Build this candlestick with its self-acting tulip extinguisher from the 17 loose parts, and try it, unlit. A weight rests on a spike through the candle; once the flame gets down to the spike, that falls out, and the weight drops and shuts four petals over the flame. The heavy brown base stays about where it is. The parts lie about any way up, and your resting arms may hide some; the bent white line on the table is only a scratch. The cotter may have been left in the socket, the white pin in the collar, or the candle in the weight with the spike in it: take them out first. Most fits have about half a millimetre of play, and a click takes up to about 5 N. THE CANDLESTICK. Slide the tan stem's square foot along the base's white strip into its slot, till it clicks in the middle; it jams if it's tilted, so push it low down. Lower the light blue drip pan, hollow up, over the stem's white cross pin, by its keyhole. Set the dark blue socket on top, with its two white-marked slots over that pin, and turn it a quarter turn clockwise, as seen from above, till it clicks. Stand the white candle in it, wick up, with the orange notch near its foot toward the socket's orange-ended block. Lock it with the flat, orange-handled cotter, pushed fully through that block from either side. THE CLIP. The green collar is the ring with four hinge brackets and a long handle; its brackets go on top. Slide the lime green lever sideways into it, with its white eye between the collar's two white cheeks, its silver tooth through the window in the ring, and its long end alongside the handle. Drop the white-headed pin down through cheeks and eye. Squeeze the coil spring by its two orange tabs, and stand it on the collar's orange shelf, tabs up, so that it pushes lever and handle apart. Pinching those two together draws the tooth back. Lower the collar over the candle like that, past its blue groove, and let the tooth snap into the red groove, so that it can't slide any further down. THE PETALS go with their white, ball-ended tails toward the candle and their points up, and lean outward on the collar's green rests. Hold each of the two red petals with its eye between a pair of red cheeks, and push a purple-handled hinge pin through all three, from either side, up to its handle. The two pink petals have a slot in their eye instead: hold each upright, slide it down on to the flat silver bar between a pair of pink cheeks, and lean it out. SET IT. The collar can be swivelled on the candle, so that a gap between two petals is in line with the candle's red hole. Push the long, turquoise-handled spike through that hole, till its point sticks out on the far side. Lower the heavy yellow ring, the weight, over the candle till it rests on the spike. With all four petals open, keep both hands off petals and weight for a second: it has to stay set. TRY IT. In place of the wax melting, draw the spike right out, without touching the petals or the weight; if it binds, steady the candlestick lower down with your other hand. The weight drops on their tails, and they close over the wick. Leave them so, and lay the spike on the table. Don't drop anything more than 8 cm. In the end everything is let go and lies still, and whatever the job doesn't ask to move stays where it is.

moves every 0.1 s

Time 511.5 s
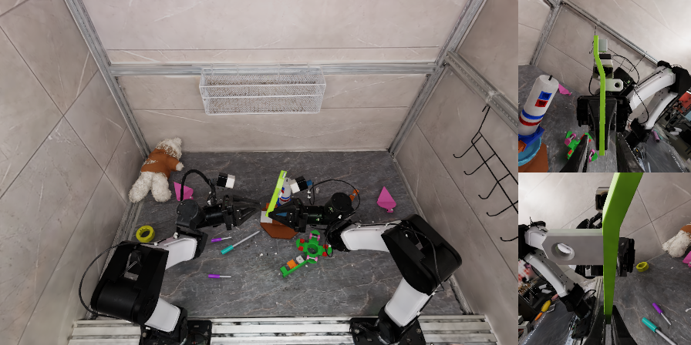C550 R509665352401490496491553584005 L503658355598487516507447415025

L512497503
L517496506501499500500
L519498506
L514502507498498501500
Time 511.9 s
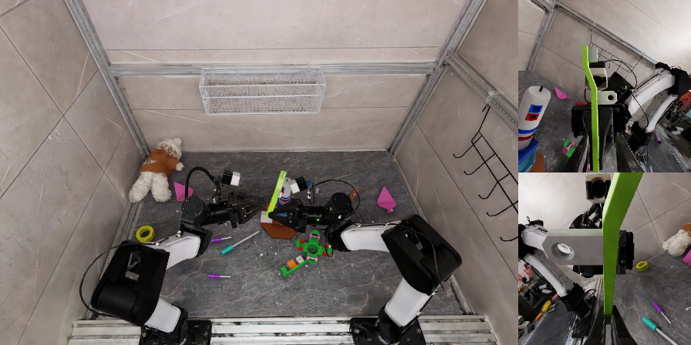C550 R509666352401490496491554584005 L507655356598486515506451413025

L512505508497497501500
L511507508496498501500
L512507507496498501500
L509507507496499502500
